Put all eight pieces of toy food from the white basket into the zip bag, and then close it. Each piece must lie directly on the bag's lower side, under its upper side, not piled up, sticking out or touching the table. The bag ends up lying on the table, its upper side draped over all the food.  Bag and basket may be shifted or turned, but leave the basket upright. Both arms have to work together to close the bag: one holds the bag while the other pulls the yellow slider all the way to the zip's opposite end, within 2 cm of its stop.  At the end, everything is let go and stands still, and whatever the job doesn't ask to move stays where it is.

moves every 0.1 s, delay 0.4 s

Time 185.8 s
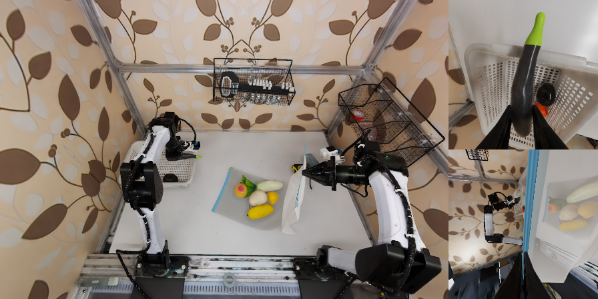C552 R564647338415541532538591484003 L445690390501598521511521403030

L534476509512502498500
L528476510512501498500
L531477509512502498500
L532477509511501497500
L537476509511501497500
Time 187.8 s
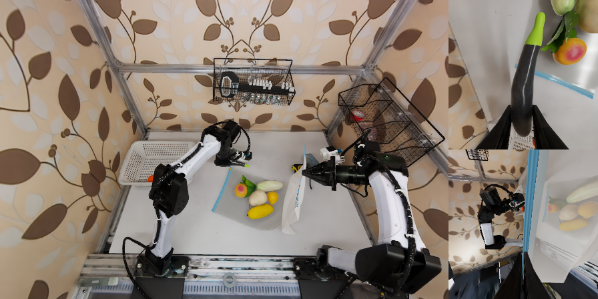C552 R564647338415541532538591484003 L503688380510596528491529405030

L538504510504496498500
L529502510504496498500
L524510509502495499500
L518516511501493500500
L519523514500492501500
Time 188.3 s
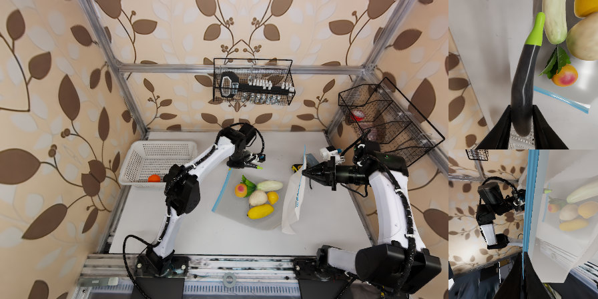C552 R564647338415541532538591484003 L518691378511596527489529405030

L514518513501493500500
L508521512501494501500
L505520511502494500500
L505521514503494499500
L505517514504496499500
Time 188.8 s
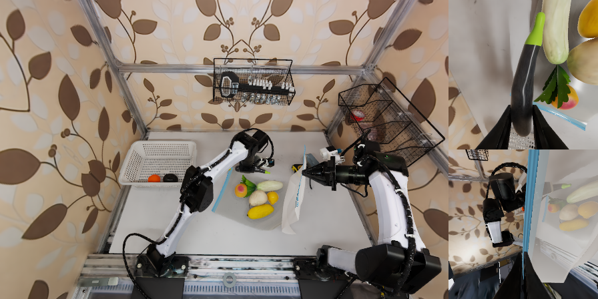C552 R564647338415541532538591484003 L526702378506597522492523403030

L505517515504497498500
L506514516505498497500
L507513516506498497500
L507512516506498496500
L507509517506499496500
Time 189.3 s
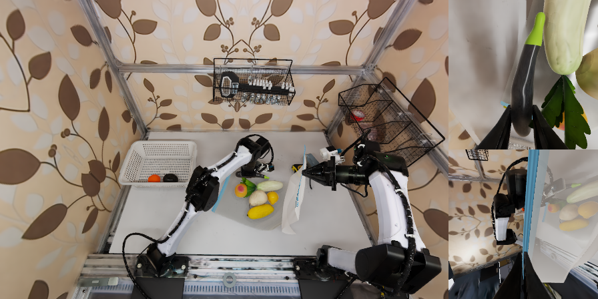C552 R564647338415541532538591484003 L526711376501598519496519402030

L507507517506499496500
L507501517507499496500
L507502515506499496500
L506503513506499497500
L508500512506499496500
